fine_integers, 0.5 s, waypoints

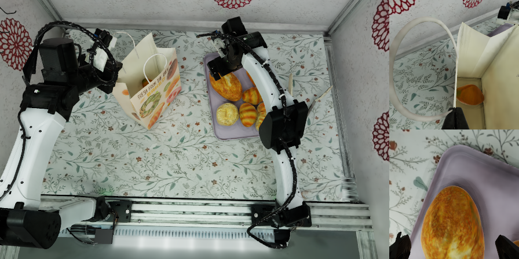R 518 -105 91, 27 17 -95, 51 -86 0, 92. L 402 222 275, 69 -41 -60, -52 -85 -2, 2. Camera 35 1 874, 29 0 -96, 2 -100 1
51776,-10534,9084,-29065,-8027,-4743,9196,40163,22212,27473,25230,-7253,12673,179

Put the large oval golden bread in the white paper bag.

52565,-10114,4284,-29160,-8204,-4291,9240,40073,22195,27486,25233,-7312,12672,0
